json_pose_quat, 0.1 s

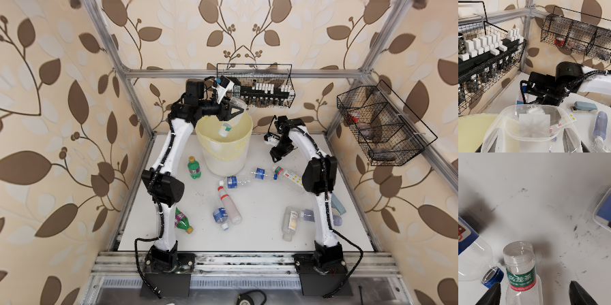R 474 -196 99, 6 3 -100, 64 -77 2, 58. L 477 28 422, 32 -91 -24, -91 -37 17, 53. Camera -132 56 891, 63 1 -78, 0 -100 -1
{"right": {"position": [0.474, -0.196, 0.099], "rotation": [0.005, -0.939, -0.342, -0.036], "gripper": 0.058}, "left": {"position": [0.477, 0.028, 0.422], "rotation": [0.398, 0.681, -0.396, 0.470], "gripper": 0.053}}

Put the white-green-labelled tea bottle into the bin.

{"right": {"position": [0.456, -0.197, 0.102], "rotation": [-0.001, -0.933, -0.360, 0.005], "gripper": 0.057}, "left": {"position": [0.467, 0.025, 0.446], "rotation": [0.400, 0.647, -0.420, 0.495], "gripper": 0.044}}
